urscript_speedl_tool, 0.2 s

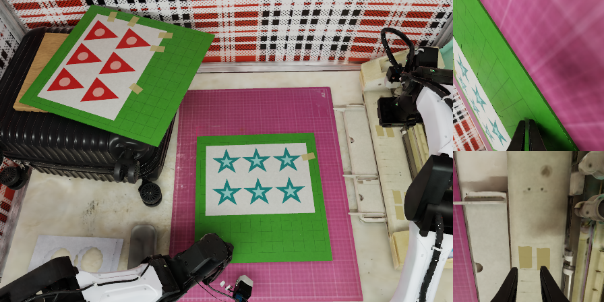R 385 819 504, 1 97 24, 100 -1 0, 26. L -30 883 198, 48 75 46, -54 66 -52, 3. Camera 902, -3 89 46, 100 4 0

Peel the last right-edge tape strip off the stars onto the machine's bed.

speedl(in_tool([-0.030, -0.150, -0.003, 0.11, -0.11, -1.29]), a=5) # right
rq_move(170) # right
speedl(in_tool([0.000, -0.002, -0.002, 0.00, 0.00, 0.00]), a=5) # left
rq_move(247) # left
